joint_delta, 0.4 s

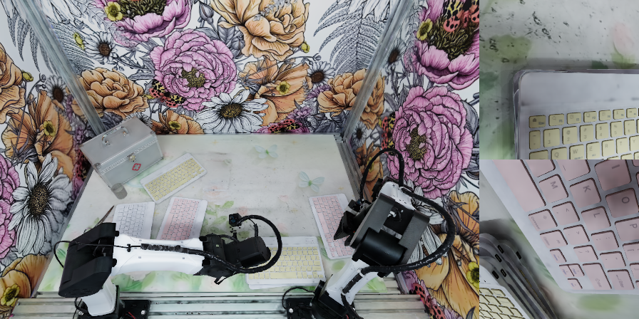R joints -38 99 65 -76 -15 -22, 193 -401 71, -12 41 -90, -35 -87 -35, 39. L joints -78 103 69 -28 -23 -77, 152 -95 91, 48 -34 -81, -2 -93 37, 41. Camera -147 -66 877, 65 0 -76, -1 -100 0

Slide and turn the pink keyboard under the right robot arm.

R484557530482504540501 L500500500500500500499
